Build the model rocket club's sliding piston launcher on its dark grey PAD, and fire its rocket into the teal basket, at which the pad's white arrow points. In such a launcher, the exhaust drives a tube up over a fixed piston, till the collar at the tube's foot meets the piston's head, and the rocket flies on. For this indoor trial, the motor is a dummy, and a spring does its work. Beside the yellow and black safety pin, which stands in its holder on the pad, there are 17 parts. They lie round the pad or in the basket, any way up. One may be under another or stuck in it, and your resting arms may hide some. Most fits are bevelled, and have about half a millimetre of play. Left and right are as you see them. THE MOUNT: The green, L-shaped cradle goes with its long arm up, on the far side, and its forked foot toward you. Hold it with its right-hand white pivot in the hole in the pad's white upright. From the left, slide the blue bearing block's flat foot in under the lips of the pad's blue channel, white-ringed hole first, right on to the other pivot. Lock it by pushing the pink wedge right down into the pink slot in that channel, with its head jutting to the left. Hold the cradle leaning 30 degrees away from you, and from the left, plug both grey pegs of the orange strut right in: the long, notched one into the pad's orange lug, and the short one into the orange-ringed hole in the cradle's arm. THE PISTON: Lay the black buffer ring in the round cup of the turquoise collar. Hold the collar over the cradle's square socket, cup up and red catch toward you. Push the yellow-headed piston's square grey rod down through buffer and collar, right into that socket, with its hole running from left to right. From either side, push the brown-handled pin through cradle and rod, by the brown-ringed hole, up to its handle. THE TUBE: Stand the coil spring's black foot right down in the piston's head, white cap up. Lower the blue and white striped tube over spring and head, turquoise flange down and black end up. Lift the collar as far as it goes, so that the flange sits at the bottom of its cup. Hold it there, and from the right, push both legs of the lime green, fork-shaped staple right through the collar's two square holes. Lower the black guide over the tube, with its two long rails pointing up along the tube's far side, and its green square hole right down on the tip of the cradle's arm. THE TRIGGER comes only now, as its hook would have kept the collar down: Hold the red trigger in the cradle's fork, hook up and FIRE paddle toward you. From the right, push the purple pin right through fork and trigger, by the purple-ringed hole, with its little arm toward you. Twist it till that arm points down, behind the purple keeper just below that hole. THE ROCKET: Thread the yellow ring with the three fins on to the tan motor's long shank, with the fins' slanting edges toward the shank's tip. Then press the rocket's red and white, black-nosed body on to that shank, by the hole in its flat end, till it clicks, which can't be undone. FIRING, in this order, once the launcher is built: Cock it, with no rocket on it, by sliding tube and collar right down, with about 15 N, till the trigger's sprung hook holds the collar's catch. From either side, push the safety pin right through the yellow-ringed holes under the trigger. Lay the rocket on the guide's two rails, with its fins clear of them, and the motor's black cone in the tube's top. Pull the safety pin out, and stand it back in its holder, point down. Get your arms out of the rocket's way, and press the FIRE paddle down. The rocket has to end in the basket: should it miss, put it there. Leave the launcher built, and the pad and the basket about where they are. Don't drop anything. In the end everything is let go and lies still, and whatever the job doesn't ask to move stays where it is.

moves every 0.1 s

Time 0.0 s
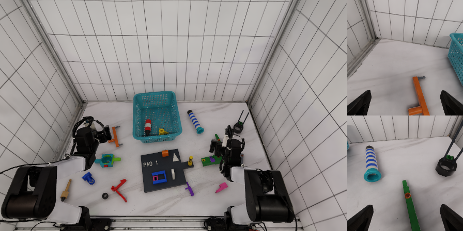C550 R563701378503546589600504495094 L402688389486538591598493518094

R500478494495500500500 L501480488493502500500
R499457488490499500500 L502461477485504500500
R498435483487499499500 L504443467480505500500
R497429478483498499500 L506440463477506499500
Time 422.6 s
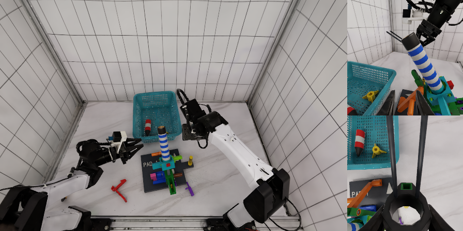C550 R520666365494588548599501510054 L467665353591503541541500409026

R467453522520497507490
R474459520518498507490
R474457518518499508490
R473455516518499508490
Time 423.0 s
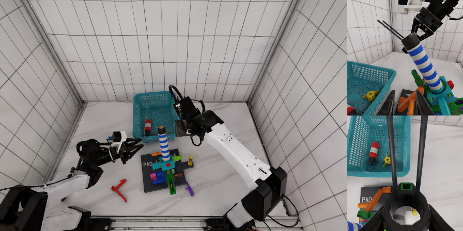C550 R511659368489581557599502516054 L467665353591503541541499409026

R466448516520497509490
R473455515518498508490
R474455513519499508490
R472455511520500507490
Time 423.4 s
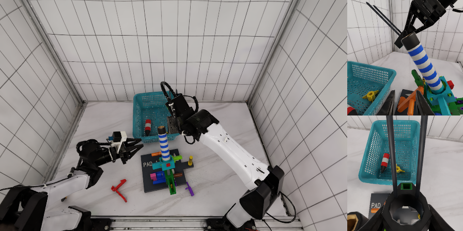C550 R502651369484574565598503520054 L467665353591503541541499409026

R464449510522499507490
R459450505524499507490
R463455502524501506490
R469462500523503505490
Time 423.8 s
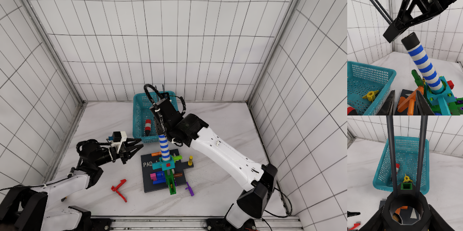C550 R489644367480564575597500526054 L467665353591503541541500409026

R479467503520504505490
R490479504515505505490
R498488503511505505490
R501491501509504505490
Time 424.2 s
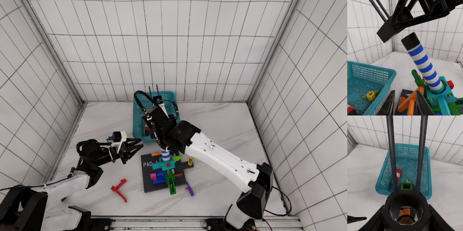C550 R485646366482558580597495525054 L467665353591503541541499409026

R501487499508503506490
R502480499509502508490
R502476498509502510490
R503476497509502510490
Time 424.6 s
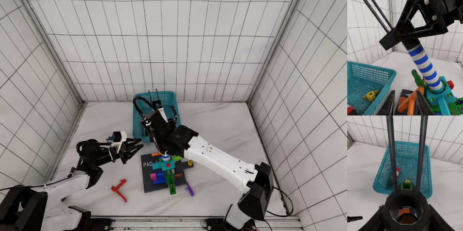C550 R485649365483557581597494524054 L467665353591503541541499409026

R503480496508502509490
R502481497507502508490
R503482498506501507490
R503482498505501506490
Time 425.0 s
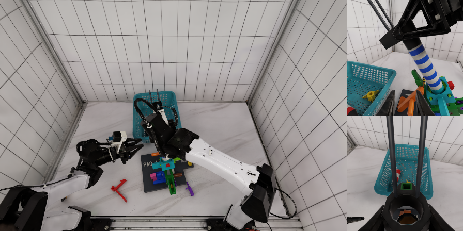C550 R485648365483554582597496523054 L467665353591503541541499409026

R503482498504501505490
R503482498504501505490
R503482498504501505490
R503483499504501505490
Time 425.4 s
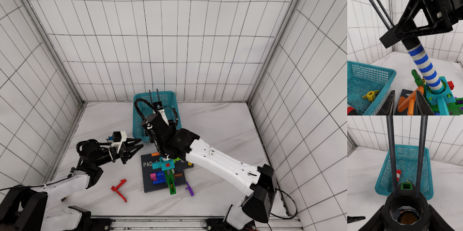C550 R485648364482553583597496523054 L467666353591503541541499409026

R503485499504501504490
R502489501503501503490
R500494502
R498498502
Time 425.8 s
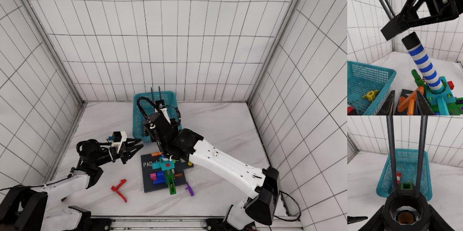C550 R486644364481551584597499523054 L467666353591503541541499409026

R498499502
R498500502
R498501501
hold
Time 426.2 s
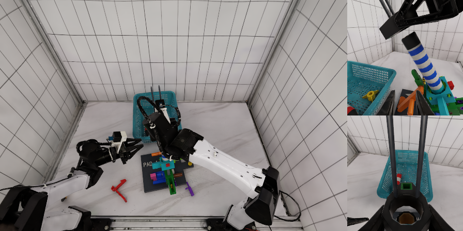C550 R486643364481550585597500522054 L467666353591503541541499409026

R499502501
R499502501
R499502501
R499502500
R499502501
R499502501
R500502500
R499502500
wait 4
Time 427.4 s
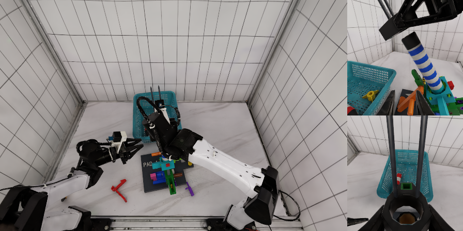C550 R486644364481550585597499522054 L467666353591503541541499409026

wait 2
R500502500499500500490
R500505499498501500490
R500507499
R500509498497501500490
R501507498497501500490
R501507498
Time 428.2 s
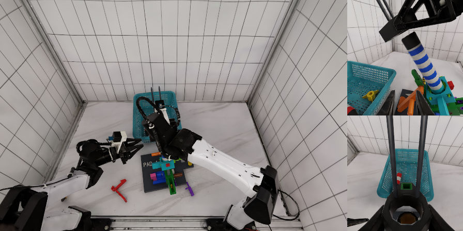C550 R485645364481551584598500521054 L467666353591503541541499409026

R501506498
R500505498
R500504498
R500504498
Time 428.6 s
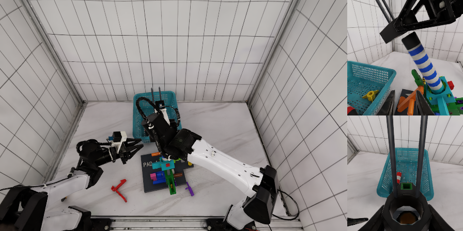C550 R486646364482551584598500521054 L467666353591503541541499409026

R500503499
hold
hold
hold
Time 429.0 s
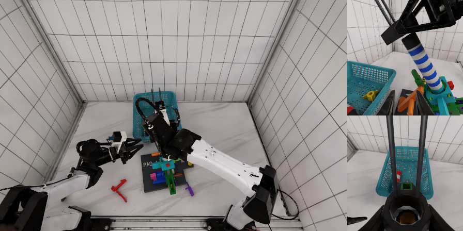C550 R486646364483552583598500521054 L467666353591503541541499409026

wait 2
R500501499501499500490
R500502499
R500502499
hold
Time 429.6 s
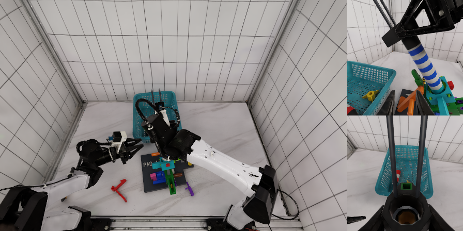C550 R486648364483553583598499521054 L467666353591503541541499409026

R500498499
R500498499
R500497499
R500495499
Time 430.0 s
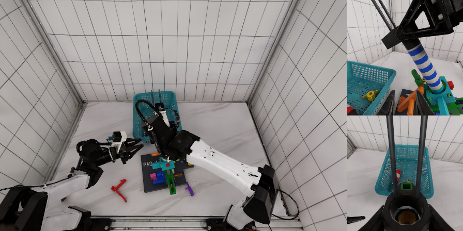C550 R486648364483553583598499521054 L467666353591503541541499409026

R501494499
R501495499
R502496499
R501498499
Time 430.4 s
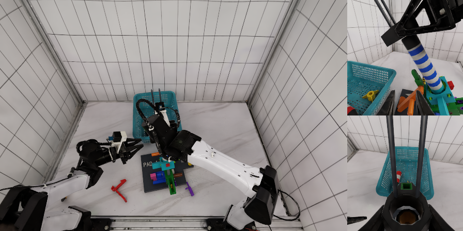C550 R486647364482552584598500521054 L467666353591503541541499409027

hold
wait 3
R500502500
R500504499
R501505499
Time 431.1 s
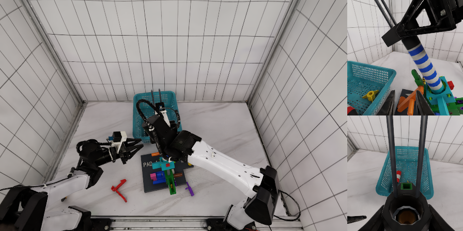C550 R486647364482552584598500521054 L467666353591503541541499409027

R501504498
R500500499
R500497500
R500496500
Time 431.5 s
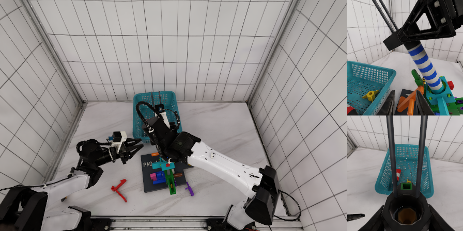C550 R486649363482553583598498522054 L467666353591503541541499409027

R501496500
R501496500
R500497500
hold
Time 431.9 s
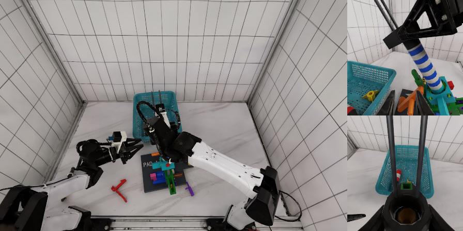C550 R486649363482552583598499522054 L467666353591503541541499409027

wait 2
R500502499
R501505497
R501506497
R502506496
R503505497
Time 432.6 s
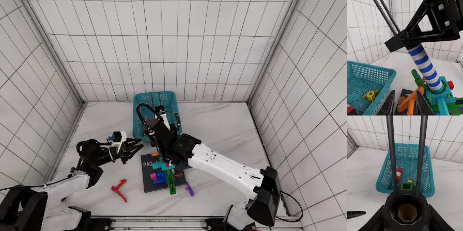C550 R486650362481552583597499523054 L467666353591503541541499409027

R503506496
R504507496
R504507496
R503505497
